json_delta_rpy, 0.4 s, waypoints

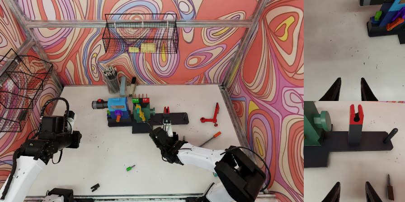R 311 -134 86, 79 -7 -61, -4 -100 6, 39. L 253 285 181, 61 -4 -79, -8 -100 -1, 31. Camera -129 -56 880, 64 0 -77, -1 -100 0

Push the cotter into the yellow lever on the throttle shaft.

{"right": {"position": {"x": -42.2, "y": -88.7, "z": -27.8}, "rotation": {"roll": 4.3, "pitch": 22.1, "yaw": -7.0}, "grip": 0.43}, "left": {"position": {"x": 0.0, "y": 0.0, "z": -0.1}, "rotation": {"roll": 0.0, "pitch": 0.1, "yaw": 0.0}, "grip": 0.33}}
